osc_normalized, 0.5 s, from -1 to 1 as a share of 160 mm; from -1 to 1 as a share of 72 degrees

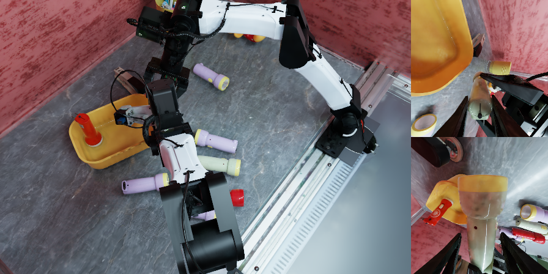R 414 8 132, 0 51 -86, -84 -47 -27, 61. L 399 24 147, 69 -49 -53, 39 -36 84, 35. Camera -27 365 862, 32 -40 -86, -77 -63 0

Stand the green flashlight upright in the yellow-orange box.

[0.007, -0.036, 0.072, -0.001, -0.025, 0.008, -0.38, -0.003, 0.001, 0.002, 0.000, 0.000, 0.000, 1.00]
